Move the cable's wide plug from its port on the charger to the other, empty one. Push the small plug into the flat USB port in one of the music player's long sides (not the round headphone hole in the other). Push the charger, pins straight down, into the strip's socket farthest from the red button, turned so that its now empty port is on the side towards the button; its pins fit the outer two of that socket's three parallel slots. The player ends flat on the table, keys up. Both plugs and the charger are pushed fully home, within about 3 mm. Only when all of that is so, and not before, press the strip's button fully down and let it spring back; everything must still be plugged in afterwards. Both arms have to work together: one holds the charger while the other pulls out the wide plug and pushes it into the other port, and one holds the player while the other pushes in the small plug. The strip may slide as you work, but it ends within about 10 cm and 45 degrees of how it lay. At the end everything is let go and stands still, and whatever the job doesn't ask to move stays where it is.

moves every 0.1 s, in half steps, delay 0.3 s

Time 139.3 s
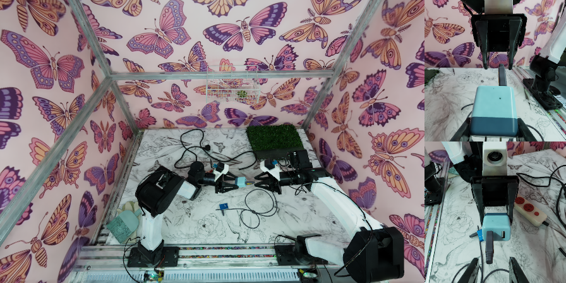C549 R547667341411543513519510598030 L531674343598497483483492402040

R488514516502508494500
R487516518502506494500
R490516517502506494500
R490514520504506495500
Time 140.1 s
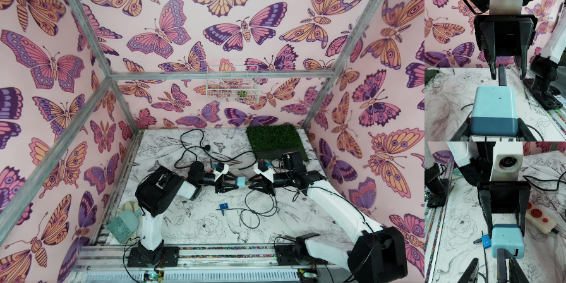C549 R540668339410543510516510598030 L531674343598497483483492402040

R500514517502506494494
R499512514501504496500
R502512514501504496479
R502512514501504496480
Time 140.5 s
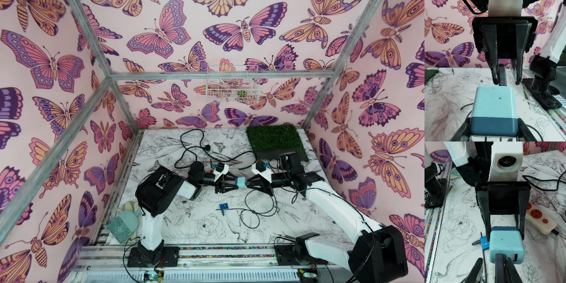C549 R539669340411543511517510598021 L531674343598497482482492402040

R501512508498504496492 L503500507
R501510508498504496493 L503500507
R503510507498504496493 L501498506
R501508506 L502498504
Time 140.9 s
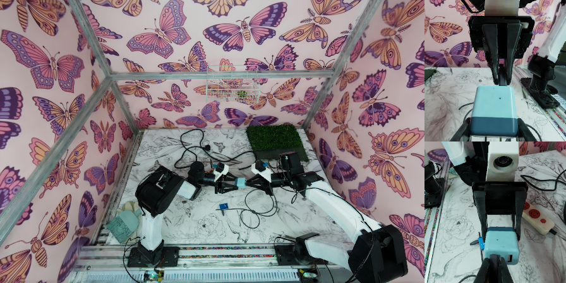C549 R539669340411544512517509598008 L531675342598498481481492402040

R502508504 L502496504
R502508504 L500496503
R502506501 L502496501
R502506501 L502496501
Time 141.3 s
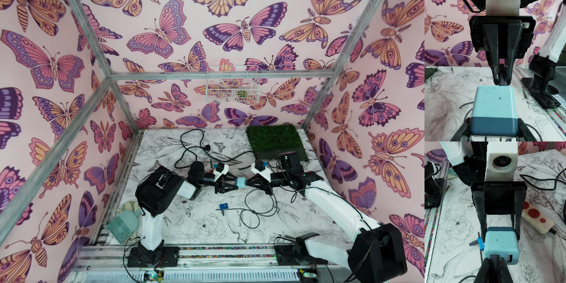C549 R539669341411544512518509598008 L531675343598498482482491402040

R502506501 L502496501
R501504498 L502496501
R501504498 L502496501
L502496501
L502494501
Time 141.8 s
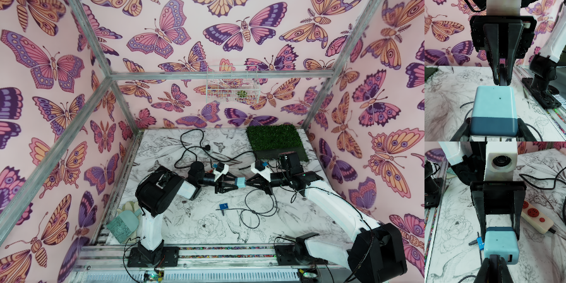C549 R539670341411544513518509598008 L531675343598498482482491402040

L502494501
L502494501
L502494501
L502494501
L502494501
L500494503
L500494503
L500494503
L500496500
R503502500 L495506506496498502490
R504500501500500500493 L489516512491496506490
R508494506503502500493 L481534513483494510490
R512486511506504502493 L472550514478492514490
R513482512506506502493 L468560517474492516490
R516478512509506501493 L463568517467492518490
R519476511509506501493 L461572516466492520490
R521472512509506501493 L459578515463492520490
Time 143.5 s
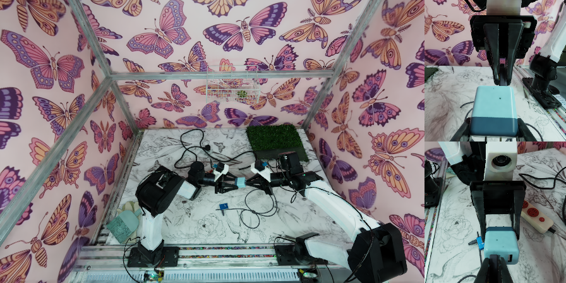C549 R539670341411545513519509598008 L531675343598498483483491402040

R521470512510506503493 L457580516463492520490
R525468513510508503493 L455582514462492522490
R525466513510508503493 L457580516462492522490
R526466512509506504493 L457580516462492522490
R528464513510506503493 L457580516462492522490
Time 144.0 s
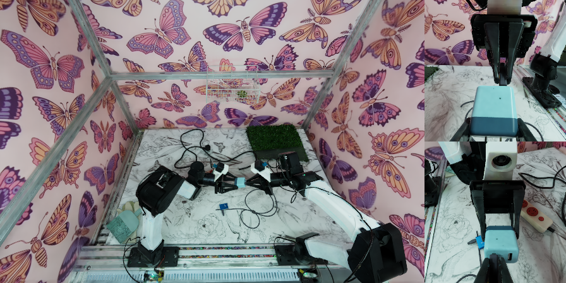C549 R539670341412545513519509598008 L531676343598498483483491402040

R527462514512508504493 L457580516462492522490
R523462509510504503493 L462568512467492518490
R506460502511496508493 L486542485477502511490
R499466494509490509493 L513504468496510502490
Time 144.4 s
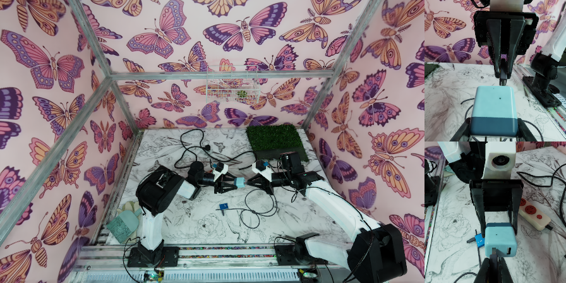C549 R542670342413547516522509597008 L529678345599500486486486402040

R495468494509488509493 L526480467508514496490
R494468495507488510493 L529472467509514494490
R494464498509488511493 L528462468514514491490
R496458502511490513493 L524458470517514490490
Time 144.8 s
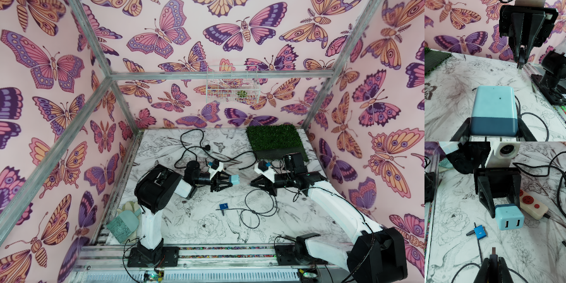C549 R544672341415550516525512596008 L526681349600502492492481402040

R495454504512490514493 L518462471514512491490
R497450515514490515493 L513472475509512494490
R498448523514492515493 L508480479504510498490
R497450528515492516493 L506486482503510500490
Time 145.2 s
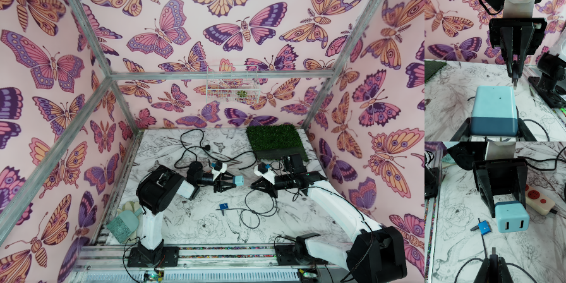C549 R545674339416552513523514596008 L529678346599499488488489401040

R493452527514492518493 L504488481500510500490
R491452526514490518493 L504488481500510500490
R489450522514490518493 L504490481500510500490
R483450520517492517493 L505490484500508500490
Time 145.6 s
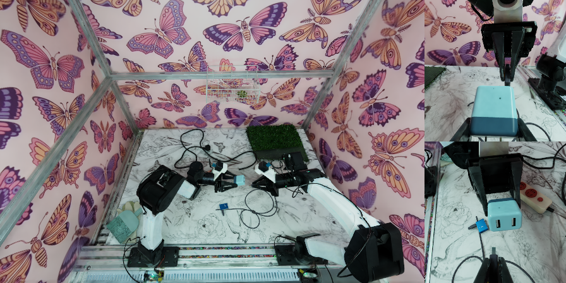C549 R546674341416553513523514596008 L530676346599497487487492401040

R478454516516492519493 L503492485499506502490
R480454518514492518493 L501498491
R481456516514492518493 L501504496
R483456513513494517493 L498508499
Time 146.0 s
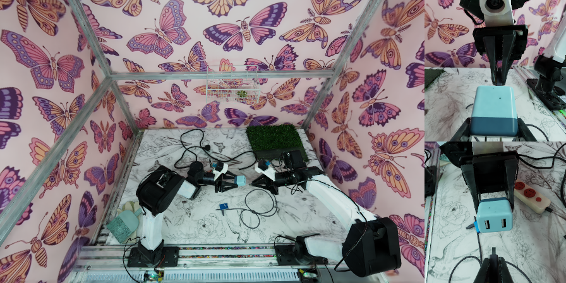C549 R546674343416553512523514596008 L531675344599497485485493401040

R483454513514494518493 L500508500
R485454511513494517493 L500506500
R486454509513494517493 L500504500
R487458508511494515493
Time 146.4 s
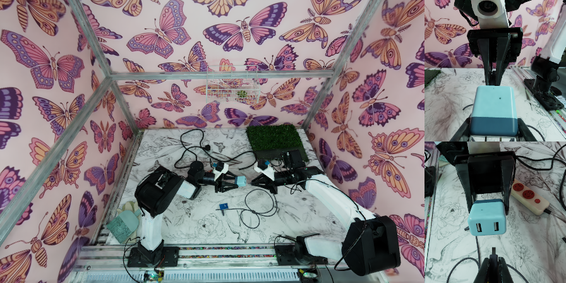C549 R546674344416553512523513597008 L531674344599497484484492402040

R490462507511494513493
R493472503509496509493
R497484500504498505493
R501494498
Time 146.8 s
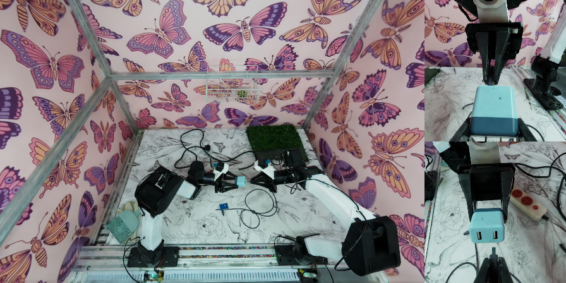C549 R544672345414549513521511597008 L531674344599498484484491402040

hold
hold
hold
hold
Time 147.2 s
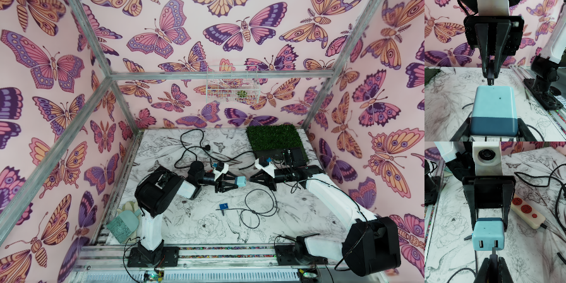C549 R543669345412545512519509598008 L531674343599498484483491402040

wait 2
R503496502
R505486506501498498493
R503490507
R499500504
R497514498
R498516499494500498493
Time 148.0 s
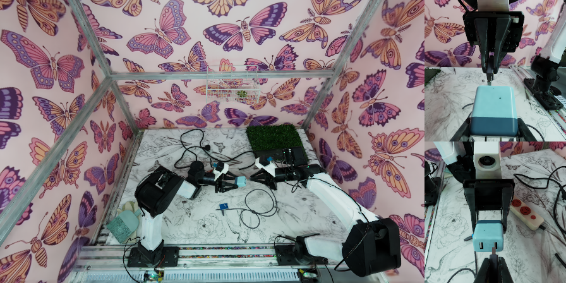C549 R543666346412545513519508598008 L531674343599498484483492402040

R500516500494500498493
R500516500494500498493
R500516500
R500516500
R498512499
R500508497
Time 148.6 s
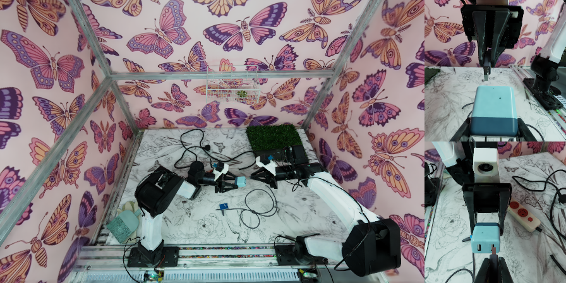C549 R543665346412545514518507598008 L531674343599498484483492402040

R500508497
R500506497
R500506497
R500506497
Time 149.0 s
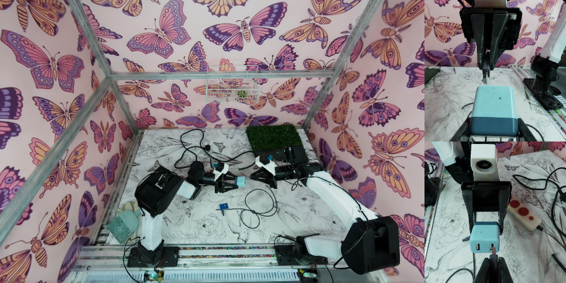C549 R543666347412545513518508598008 L531674343599498484483491402040

R500504497
R500504500
hold
hold
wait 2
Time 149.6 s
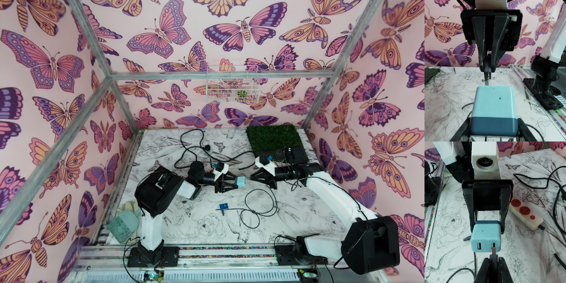C549 R543667346412545512518509598008 L531674343599498484483491402040

R498502499
R496506499
R496504499
hold
R498496506
R498496506
R496498505
R495498504
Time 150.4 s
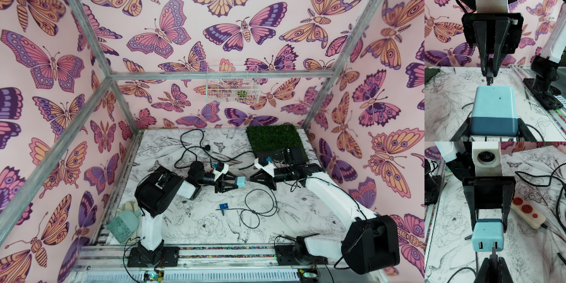C549 R543668345412546511518510598008 L531674343599498484483491402040

R493500503
R493500503
R490500503
R492502501
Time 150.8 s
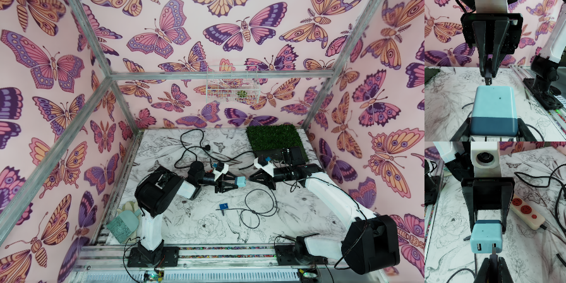C549 R542668346412546512518509598008 L531674343599498484483491402040

R496502502
hold
hold
hold
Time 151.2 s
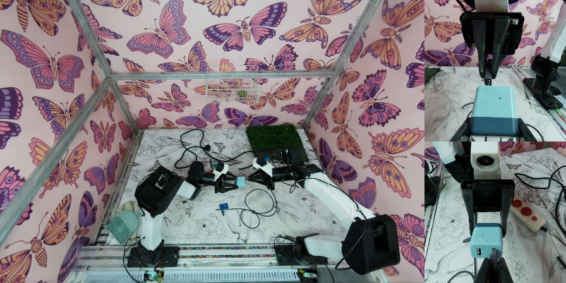C549 R541668346412546512518509598008 L531675343599498484484491402040

R496502502
R496502502
R493502503 L503494500504502498490
R493504503 L505490496506502495490
R488506499502498501493 L511476491511504491490
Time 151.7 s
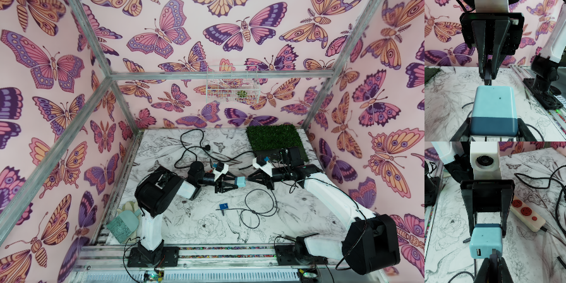C549 R541669346412546512518509598008 L531675343599498484484491402040

R486510495500496500493 L516464485518506488490
R483512493 L518456481519508487490
R481514489498494499493 L522448476523510485490
R479518488498492499493 L523442475525512483490
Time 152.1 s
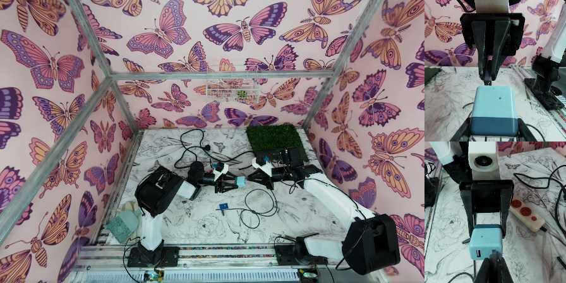C549 R541669346412545513519509598008 L531675344599498484484491402040

R478520486496492499493 L526438472527512483490
R476522485496492499493 L527434470528512481490
R477522484494490498493 L528430468531514481490
R476524482494490498493 L530426465532514479490
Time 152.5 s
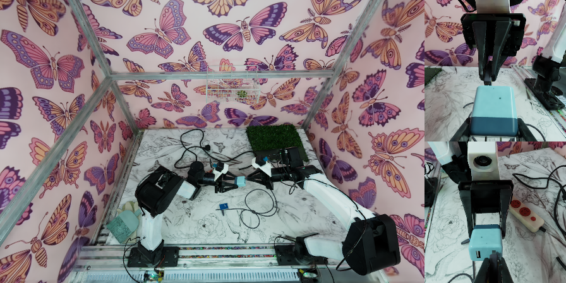C549 R540669347412545514520509598008 L531675344599498485485491402040

R476524482494490498493 L530424465534514477490
R482524487494492498493 L530426470531512478490
R482522487494492498493 L530426470531512478490
R489516492497494498493 L524442478525508483490
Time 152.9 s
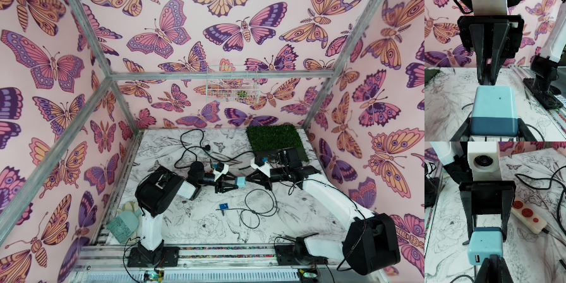C549 R539669346412545512518509598008 L531674343599498483483492402040

R491512496498496499493 L517454483519506487490
R494508498 L514464488515506489490
R496504499500498500493 L511472491511504491490
R497502500 L510478493510504493490
R499502502 L508482496508502496490
R499502502503500500493 L505486496505502496490
R500500503 L503492500502500497490
R503500502 L502496501500500500490
R505500504 L498502503497500500490
R505500504 L499502504
R503500502
R503500502 L499500504
R504500505 L499500504
R503500502 L499500504
L499500504
L499500504
hold
R500500503500502500540
R500500503500502500540
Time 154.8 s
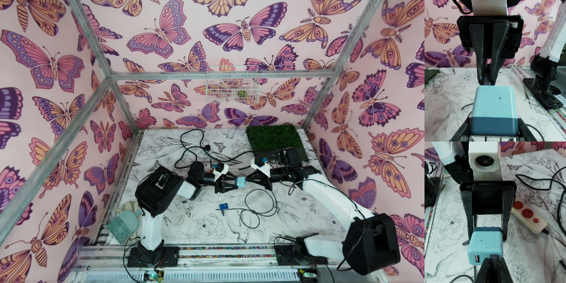C549 R539669346412545512518508598008 L531674343598498483483493402040

R502500501500502500540
R500500500499500502514
R500498500499500502507 L500506500
L500504500
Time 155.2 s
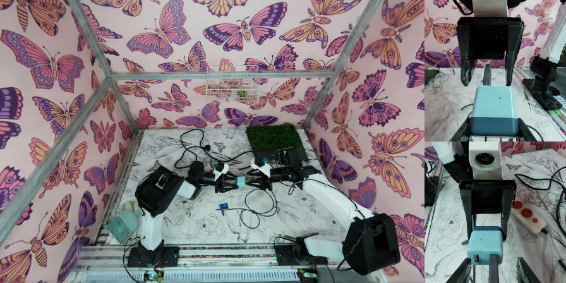C549 R539669346412545513518508598050 L531674343598497483483492402040

hold
hold
R490504497501500513500
R482510494502500524500
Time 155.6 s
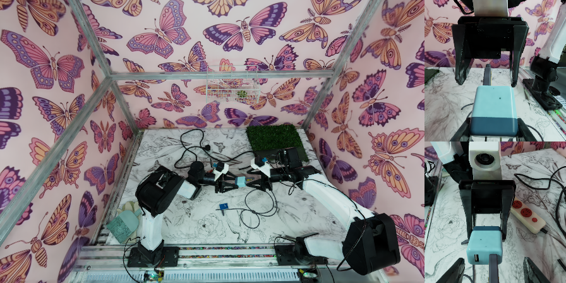C549 R539669346412545513518508598060 L531674343598497483483491402040

R483506493502500521500
R480488498508500526500
R478472504513500529500
R477478498512498531500
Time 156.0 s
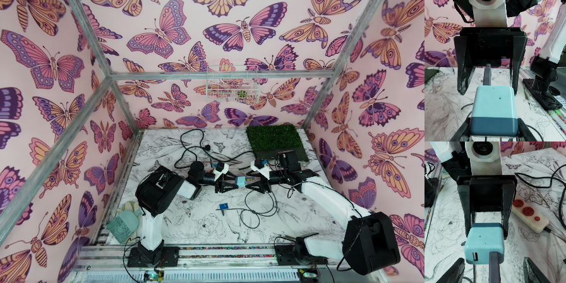C549 R539674345410543513519511597060 L531674343598497483483491402040

R475478497512498531500
R474474498513498529500
R473476500513498529500
R477476501511498525500
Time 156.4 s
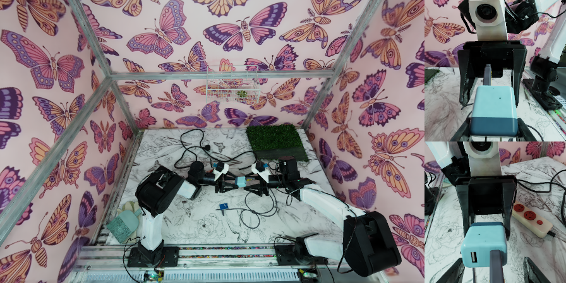C549 R537676345407533516521512597060 L531674343598497483483491402040

R483476503512498518493
R488472503511496513493
R489474502509496509500
R491484499504496505500
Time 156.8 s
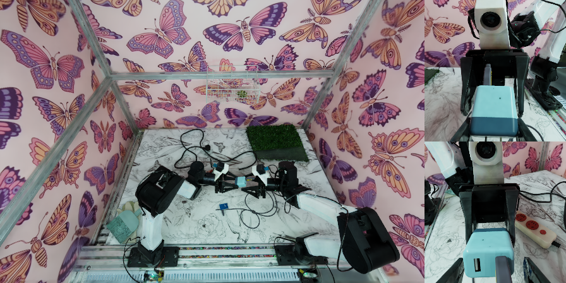C549 R535677345404521518520512597058 L531674343598497483483492402040

R492490497
R494494498
R496496499
hold
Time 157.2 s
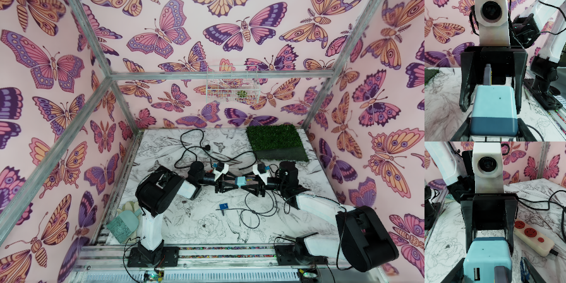C549 R534674345403517518520510598053 L531674343598497483483492402040

R500498500500500500460
R502498501503500500460
R500498503503500500460
R500498503503500500460
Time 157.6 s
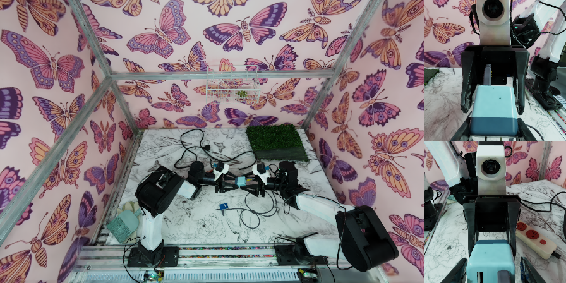C549 R533674345403516517518510598047 L531674343599497483483492402040

R500498503501500498460
hold
hold
hold
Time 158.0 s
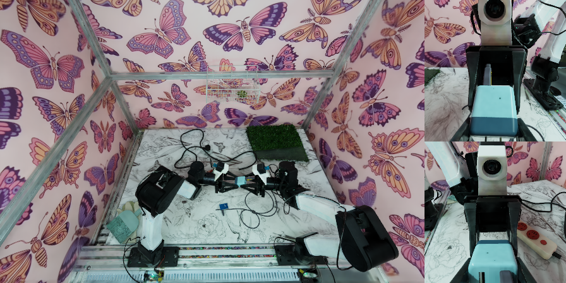C549 R533674345403516516518510598041 L531674343599497483483492402040

hold
hold
hold
hold
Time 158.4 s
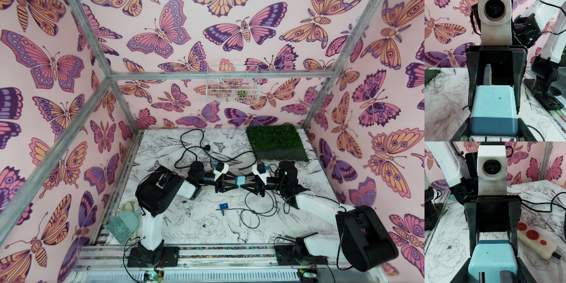C549 R533674345403517516518510598041 L531674343599497484483492402040

R502500501500502500534
R502500501500502500534
R502500501502502501530
hold
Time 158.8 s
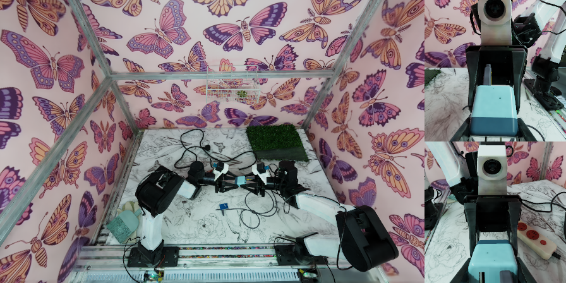C549 R533674345403517516518509598042 L531674344599497484483492402040

hold
hold
hold
R517498497497500498500
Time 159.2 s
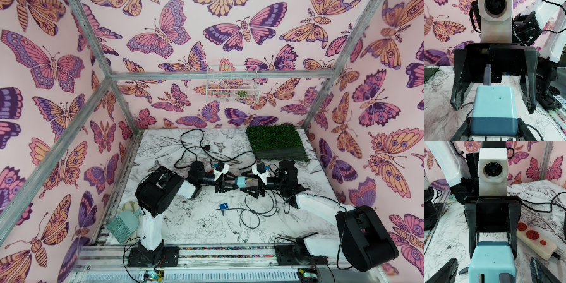C549 R533674345403517516518509598074 L531675343599498483483491402040

R534494495495500494500
R546490491494498491500
R547484487494494491500
R525492483485492494500 L494498501508492499490
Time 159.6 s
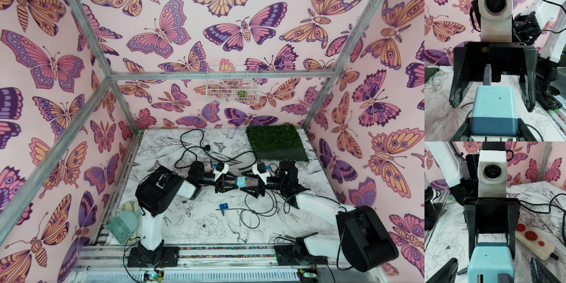C549 R534673346403517517519509598074 L531675343599498483483491402040

R504504481472492497500 L492498501514484501490
R487508481458494499500 L484498501524474505490
R479504488450496501500 L481490506531466505490
R475500494442498502500 L479490512535460506490
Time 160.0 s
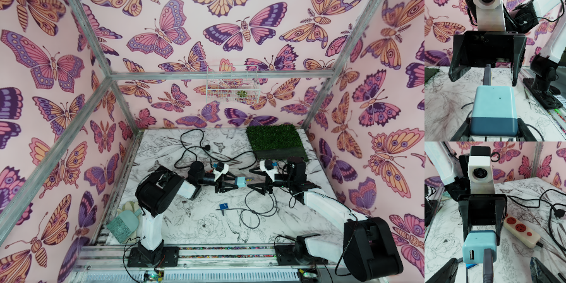C549 R541670347404521520523509597074 L531675343599498484484492402040

R474502498437500501500 L481498513536458509490
R476504500433500501500 L481508513533456512490
R476506500433500501500 L479506512535456513490
R477506498433500501500 L478504514537456514490
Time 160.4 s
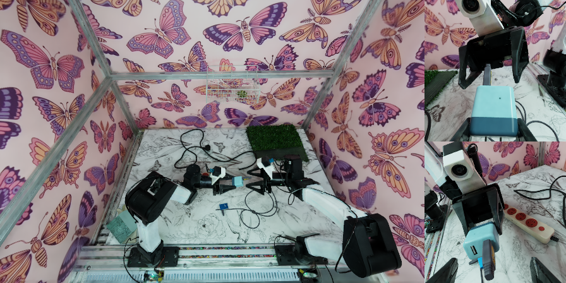C549 R539671346404524515521527594074 L527673343600500499499507400040

R476506495432500502500 L478504516537456514490
R476502495432500505500 L477504518535456516490
R475500497432500505500 L475504517534456517490
R474498496434500506500 L473502517534458517490
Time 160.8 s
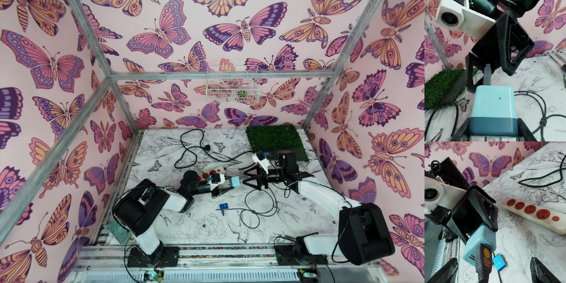C549 R535671348404527509523552582074 L524673343598504518517525405040

R474496496435500507500 L473500517534458517490
R475496494435502507500 L471502516535458520490
R474494496437504509500 L472502514535458520490
R472490497440508508500 L469498515535458520490
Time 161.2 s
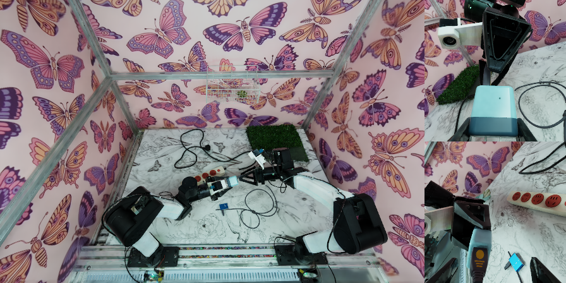C549 R532673348404528504524574562074 L521673343593505537531543415040

R472488502441510507500 L468498517535458520490
R473492500442514505500 L467494515536458521490
R474498501440516501500 L467486515538458520490
R475502504441520497500 L468482514538458520490
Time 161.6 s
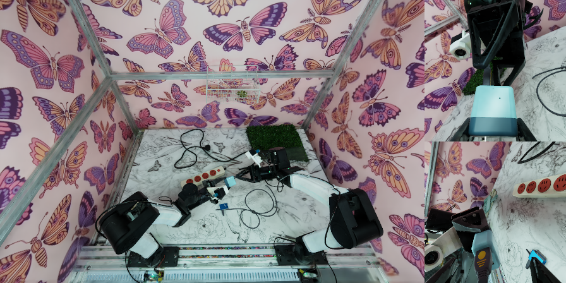C549 R529673348404526501525589537074 L518674344584507553539560430040

R476506505444522492500 L468478514536460519490
R482508504459516492500 L471480513528470513490
R484504505463516490492 L471480513526472512490
R483498507465518490492 L473482510526472512490
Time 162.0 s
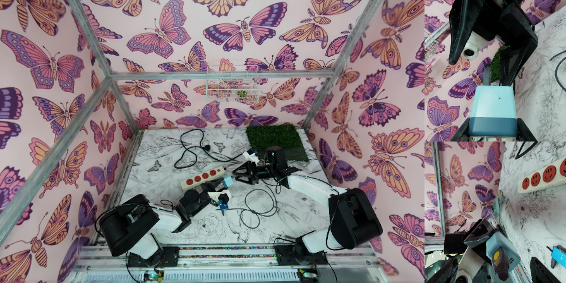C549 R525671347404526502526596510074 L516675344573507568541575448040

R484496505468516489500 L479486505523476512490
R484494505469514488494 L479492505522476514490
R486494505471514486494 L478494506519476514490
R489494502478510489500 L482496504515482511490
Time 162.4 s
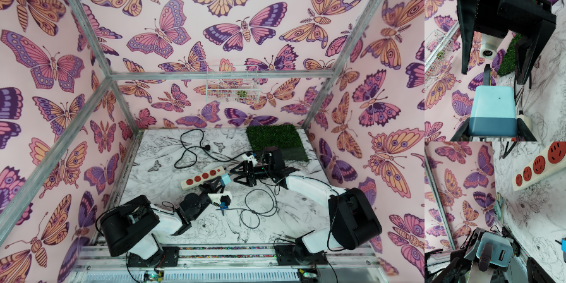C549 R523672348405531505531595490067 L513673346564503577540584463040

R494500498484506491500 L486496502509488504490
R498504496489504495500 L490496503504492501490
R498500499495502496500 L494500501
R497496498
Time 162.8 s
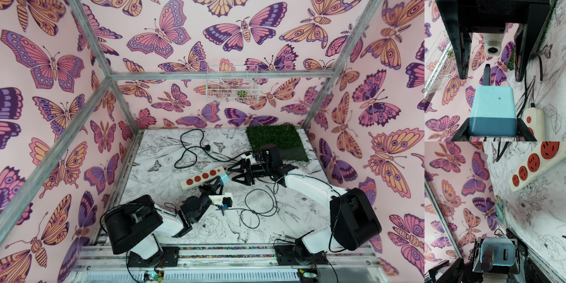C549 R521671348407536507534591477061 L511673346557500582536590474040

R497494498
R497494498
R496494499
R498496499
